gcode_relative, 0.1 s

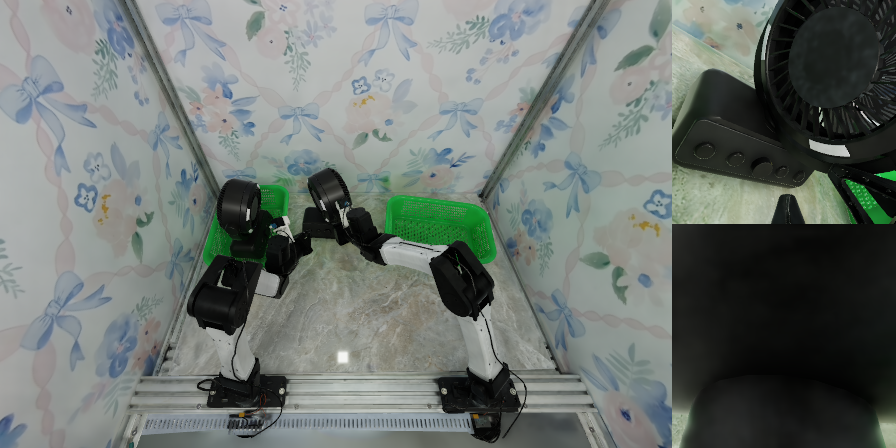R 494 58 124, 78 40 -48, 46 -89 0, 50. L 449 166 126, 89 -41 -22, -15 -71 69, 0. Camera -114 76 882, 63 0 -78, 0 -100 0

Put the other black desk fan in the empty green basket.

T1 G91 G1 X3.8 Y2.1 Z2.9 A0.0 B0.0 C0.0 S45.9
